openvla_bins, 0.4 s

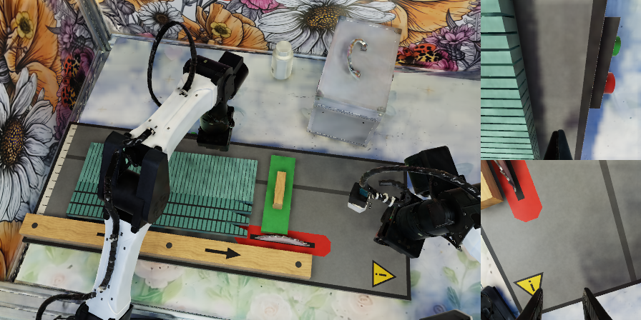R 273 135 776, -23 31 92, 48 -79 38, 37. L -51 -34 943, 2 48 88, 15 -87 47, 0. Camera 896, -2 -45 -89

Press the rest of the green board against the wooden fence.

128 128 128 128 128 128 101 159 133 122 145 132 127 0
